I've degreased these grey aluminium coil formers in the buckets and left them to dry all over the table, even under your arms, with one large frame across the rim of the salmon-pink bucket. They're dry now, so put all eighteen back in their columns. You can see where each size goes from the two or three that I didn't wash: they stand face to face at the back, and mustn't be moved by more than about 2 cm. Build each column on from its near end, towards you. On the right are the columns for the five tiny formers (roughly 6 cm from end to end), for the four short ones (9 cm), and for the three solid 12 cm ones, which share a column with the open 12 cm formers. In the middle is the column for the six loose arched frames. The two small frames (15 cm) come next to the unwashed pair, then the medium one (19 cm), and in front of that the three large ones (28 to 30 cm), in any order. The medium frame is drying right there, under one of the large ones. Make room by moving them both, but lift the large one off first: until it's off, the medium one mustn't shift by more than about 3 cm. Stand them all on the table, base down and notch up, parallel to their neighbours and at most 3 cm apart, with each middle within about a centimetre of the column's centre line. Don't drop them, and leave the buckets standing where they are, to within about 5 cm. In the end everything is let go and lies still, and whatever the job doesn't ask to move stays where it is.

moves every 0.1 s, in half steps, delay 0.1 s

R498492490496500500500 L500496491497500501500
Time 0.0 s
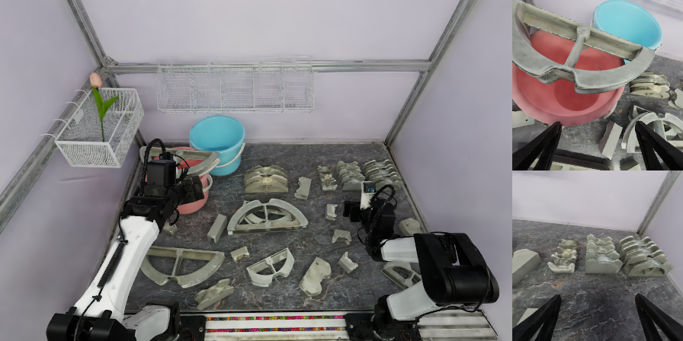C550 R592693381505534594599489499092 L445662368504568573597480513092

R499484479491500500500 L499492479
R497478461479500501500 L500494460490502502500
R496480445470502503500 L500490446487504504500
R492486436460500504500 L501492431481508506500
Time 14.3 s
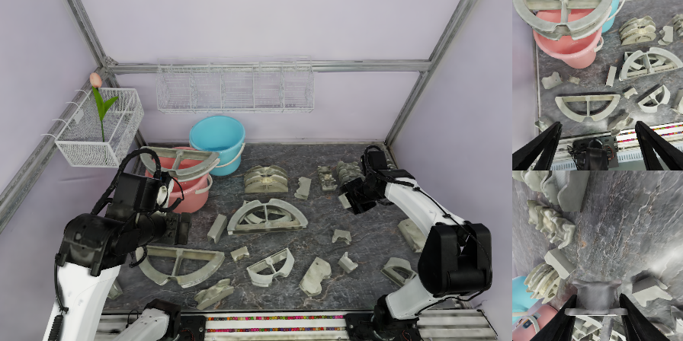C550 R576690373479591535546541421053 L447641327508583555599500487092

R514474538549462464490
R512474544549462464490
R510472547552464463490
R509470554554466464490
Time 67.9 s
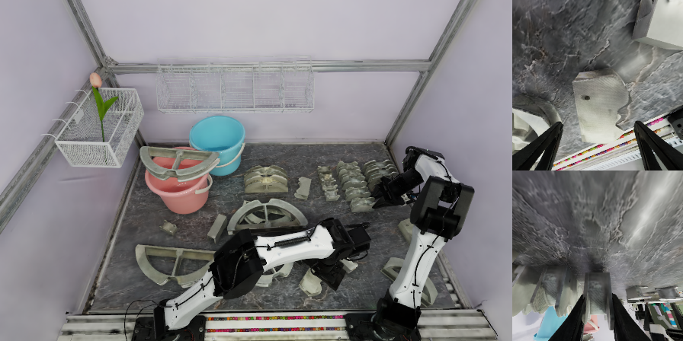C550 R607705380450586496506499400032 L545705316500600500578500438089

R497516505 L504516497
R496516503 L500516496
R497516501 L496518494498500499500
R496516498 L496514494497500501500
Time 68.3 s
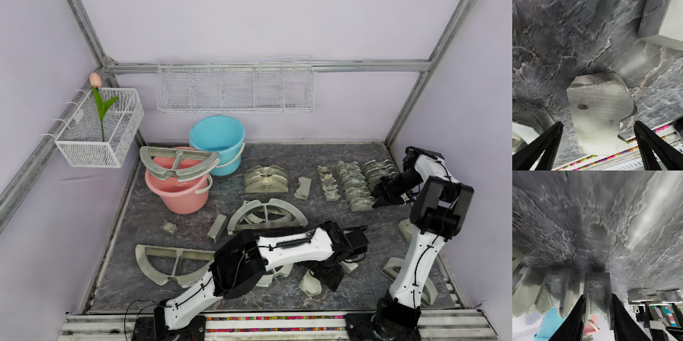C550 R607706381450587498506501400032 L545709316500600500578500438089

R496516498 L500508496
R496516498 L497508496498500499478
R496514498 L497508496498500499478
R496514498 L497508496498500499488
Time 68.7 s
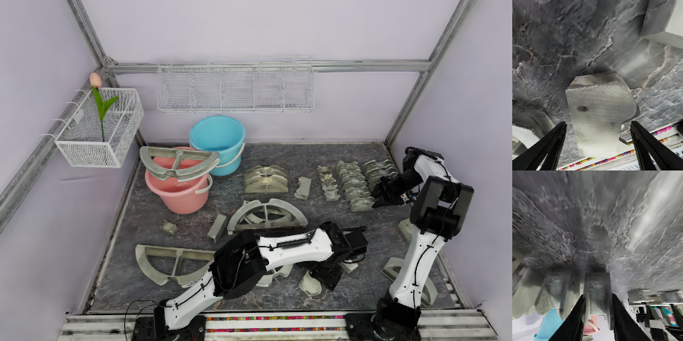C550 R607706381450587498506501400032 L545710316500600500578500438074

R496512498 L497506496
R498508499 L497506496
L497504496
hold
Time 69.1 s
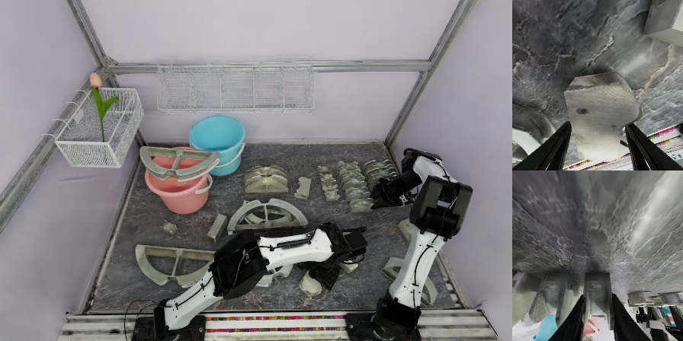C550 R607708381450586497506500400032 L545711316499600500578500438068

hold
L503494499
L501494498
L501494498
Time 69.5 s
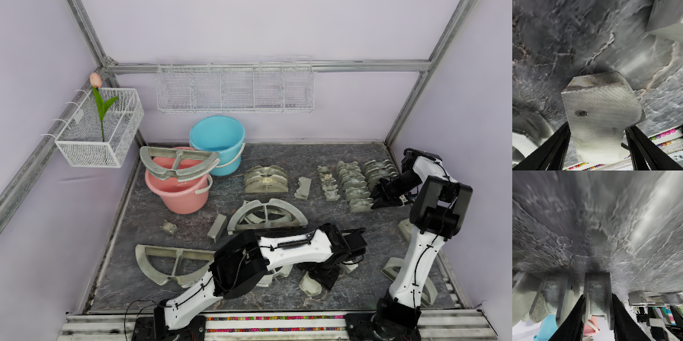C550 R606708381450586498505500400032 L545711315499600499578500438068

L500494500
L500494500
L500494500
L500494500
R500500500500500500514 L500494500500500500460
R500502500500500500510 L500494500500500500460
R500502500498500499508 L502488501501500498460
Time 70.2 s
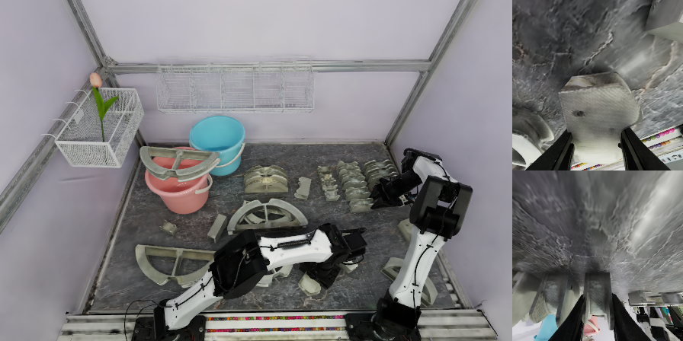C550 R606708381449586498505500400037 L545711315500600499579499438051

R504502500 L505482503502500496460
R513490502 L507462504501500494460
R521478502 L509442504502500492460
R527452491502496496500 L510416503498498490490
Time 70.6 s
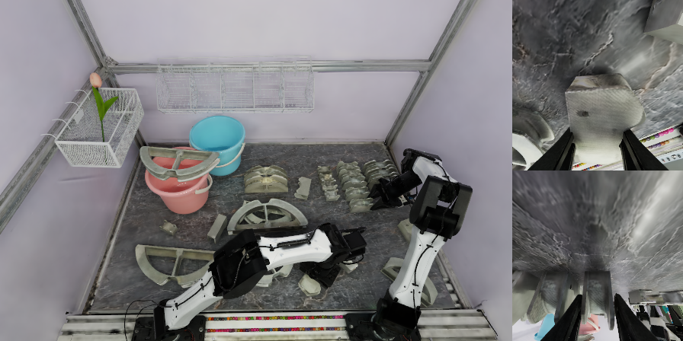C550 R606708381448586498505500400041 L545711315500600499579499438050

R532434476502494496500 L513392502496496487490
R517420457510486494509 L523386507490490479490
R505400449521480490509 L526392511484484474490
R482388451535472484517 L532410521478480469490
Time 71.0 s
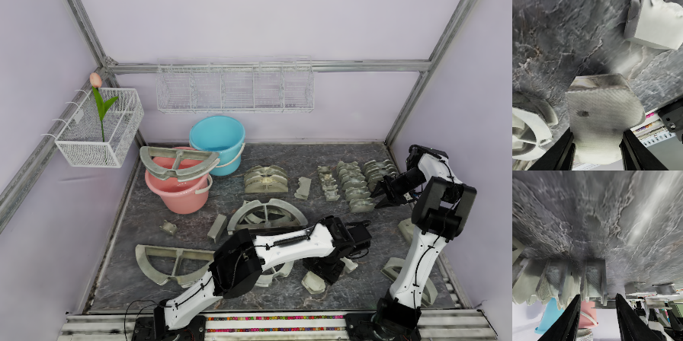C550 R607703380448585497506501400044 L547703315502600496579496439050

R469392455542470483512 L539426529478478464490
R474426471535474484507 L538442523482484469490
R470446480532474485507 L540446522483484467490
R468454479532476485507 L546446525484484465490
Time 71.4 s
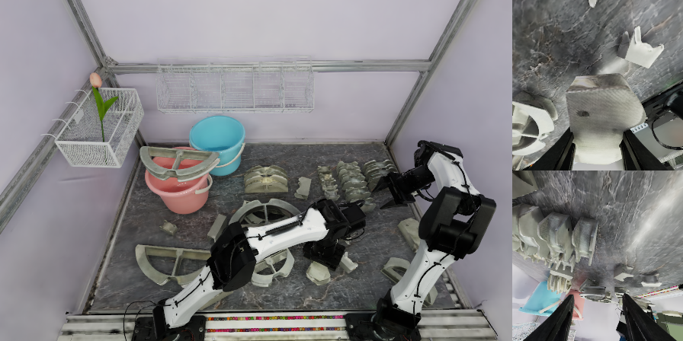C550 R603686372452587506517516403060 L549696320512598488584483449050

R468456475530478486500 L546448525484486465490
R464442473537474485500 L549444540483484462490
R462436474542472483500 L551442550482482460490
R454442466544468484500 L551444555479480456490
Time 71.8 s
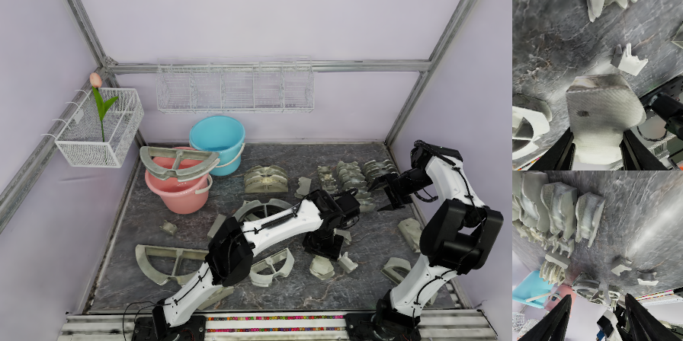C550 R595679366454588512530528409067 L551692324524595481586470459050

R451442464547466483500 L549454558477480457490
R451446464551466483500 L546458559476482459490
R453448465553466484500 L546456559475484456490
R454454463555466485500 L547454562476484454490
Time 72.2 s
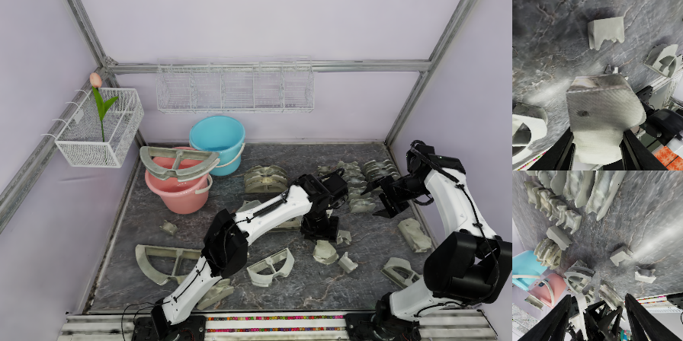C550 R585671358456587522545542421067 L553688333538589476586456473050

R454458463555464483500 L545452563479486453490
R454466462557464484500 L544450564479486453490
R456470462557466484500 L543448566481488453490
R477476484545476487500 L541452547487492458490
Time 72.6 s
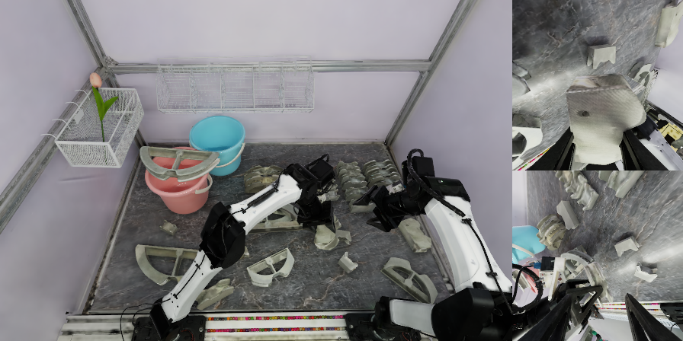C550 R576667347456584533560554441067 L554686343552581473582444488050

R479482492542480487500 L540456545489494459490
R482490500539484488500 L540458540488496461490
R479498492538484490500 L539462542488496461490
R486488497536488491500 L537468538491498464490
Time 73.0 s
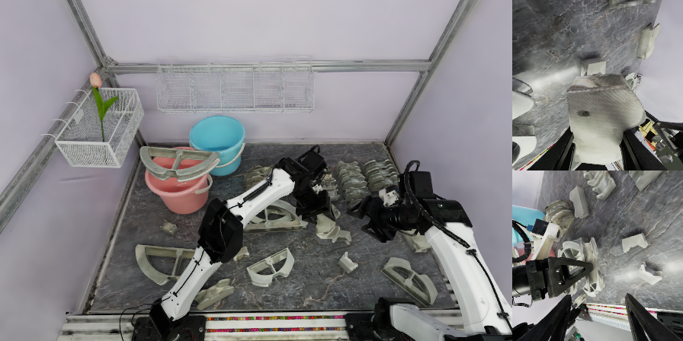C550 R571667342454580539567560455067 L555683349560575473577437496050

R492490512530492493500 L535472533496498469490
R495496520523494494500 L536472522498502472490
R496502521517496493500 L538474514499504475490
R496500521517498493500 L536478509499504475490
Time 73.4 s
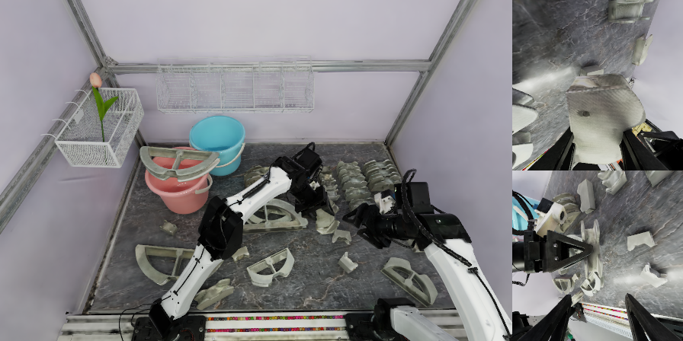C550 R567668339452577542570563465067 L556685354565571473574433502050

R496498521516500495500 L535480511499504475490
R497498519516500495500 L535478511501504476490
R499496520515502496500 L533478510500504478490
R501492521515502496500 L531478509500504478490
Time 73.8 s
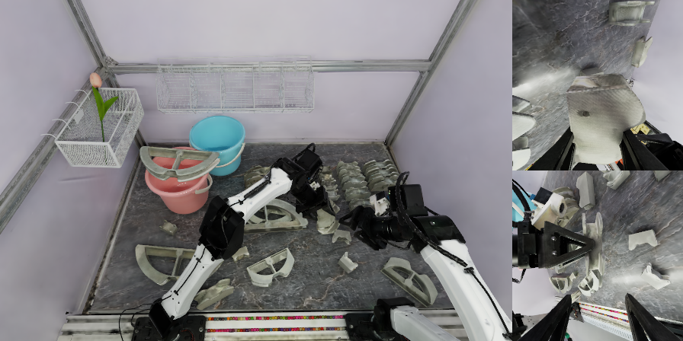C550 R565671338452577541571562467067 L557686355566571473574433503050

R504488522517504497500 L530478508499506479490
R507484521517504497500 L529478505500506478490
R507484521515504496500 L529478505499506479490
R505484521515504496500 L529474505500506478490
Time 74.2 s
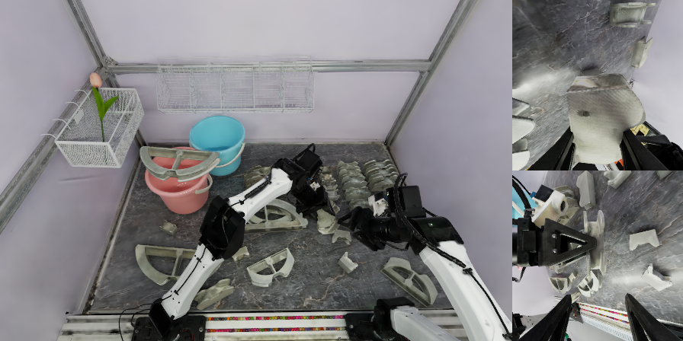C550 R565671338451577541571562467067 L557687355566570473574433504050

R507484521515504496500 L527472504500506478490
R504486518513502497500 L524472505501506480490
R505490512508502497500 L520476505502504483490
R504494506 L513480504502504487490
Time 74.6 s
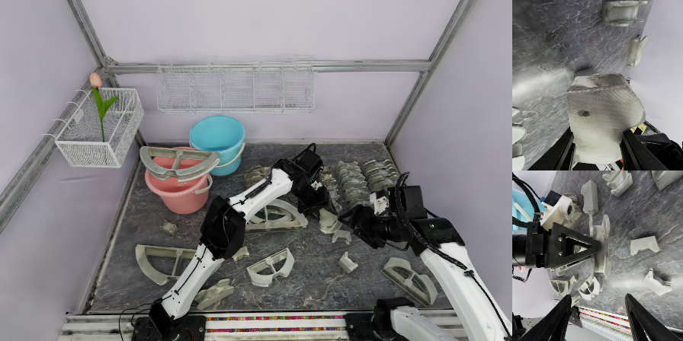C550 R565670340453576545571563469067 L559686355568567472571430503050

R503496504 L507486504502502492490
L502492501
hold
hold
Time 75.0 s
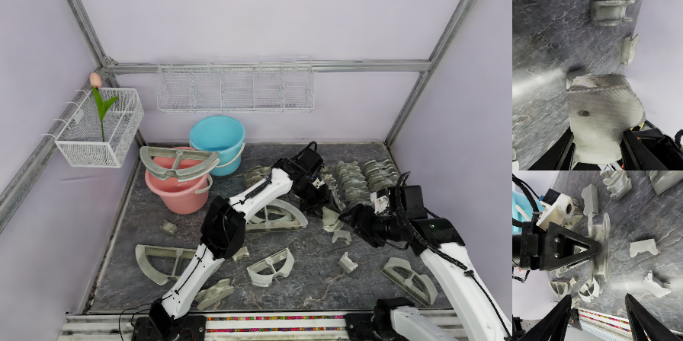C550 R566670341454575546572563470067 L561683356572563471567426502050

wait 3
R494508513500498504500
R487520525500496509500
R482530531501498507500
R481538529
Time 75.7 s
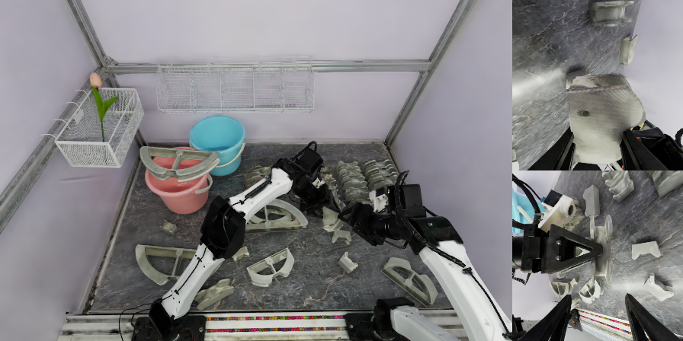C550 R565671343453575547571564471067 L561683356572563471567425502050

R482536522501502503500
R483528521
R487526516
R490526511
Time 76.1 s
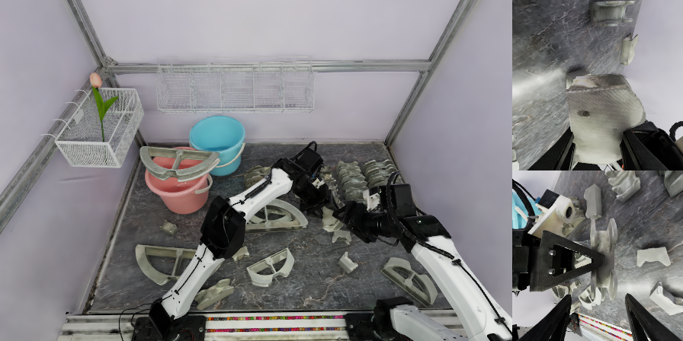C550 R563674346452574547571565472067 L561684356572563471567425502050

R490528502496500500500
R488530496493498501500 L499496502
R489532495493498501500 L499496502
R492528494493498501479 L499496502
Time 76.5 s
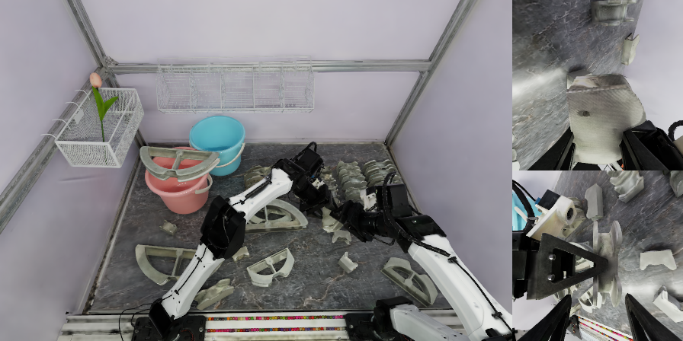C550 R561676347451573548571565472067 L561684355572564471567426502050

R494524495495500502479 L499496502
R496518496496500500488 L499496502
R496516496 L500496500
R496516496 L500496500
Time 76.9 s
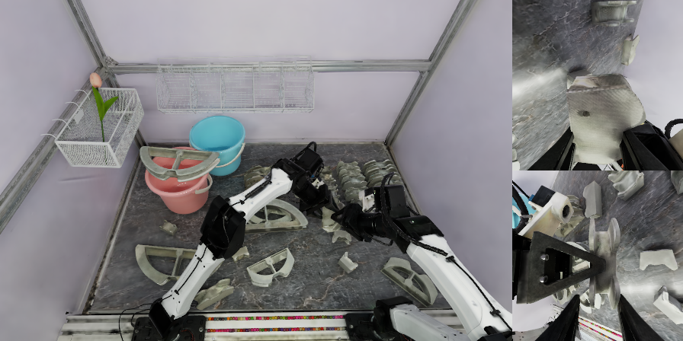C550 R561677347451574547571565472047 L561684356572564471567426502050

R496516496
R496514494 L500496500
R498510495 L500496500
R499504497 L500496500
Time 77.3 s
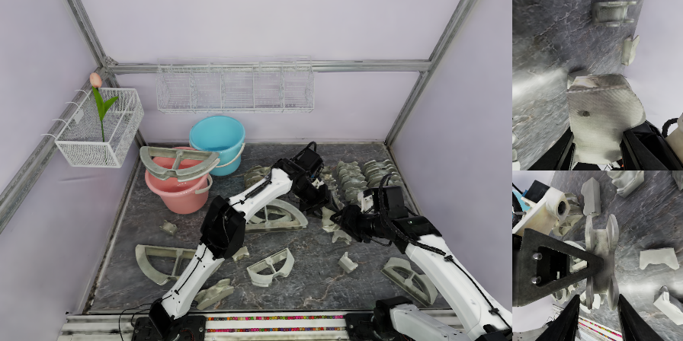C550 R561679347451574546571564471046 L561684356572564471567426502050

L501496498
L501496498
L500496500
L500496500
L501496498
L500496500
R500502500500500500460 L500496500
R498502499500500500460 L500496500
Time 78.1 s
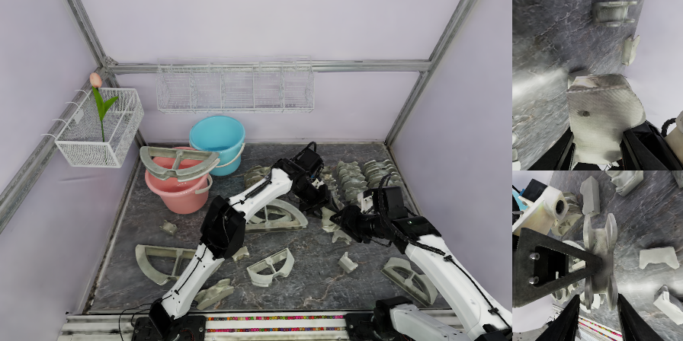C550 R561679347452575546571564471039 L561684356571564471567426502050

R495488506504498504468 L503496499
R492478512511496505468 L503496499
R489470517515496505468 L503496499500500500531
R488460523519494507490 L502496501500500500531
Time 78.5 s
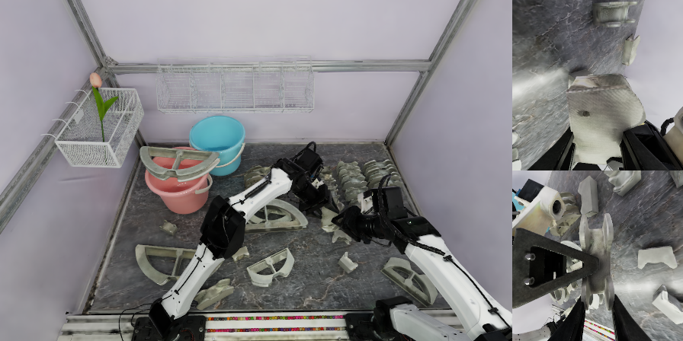C550 R561680347452575546571564470032 L560684356571564471567426502051

R488460523519496507490 L502496501500500500527
R488458523521496508490 L496514498
R491460522519496507490 L484516501495500506500
R492460521519496507490 L471504504495500506500
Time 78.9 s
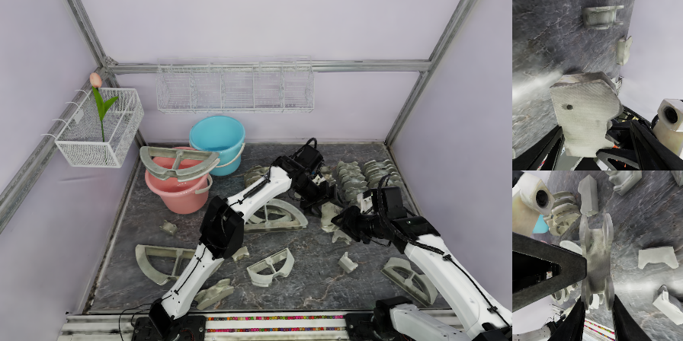C550 R561680347452575545571564470032 L561680357573562473565424500079

R502468519520496505490 L454492506496502507500
R512476517518498504490 L438478512499504506500
R526484520513502500490 L444484514513512504500
R538486526511506496490 L453496513527522504500
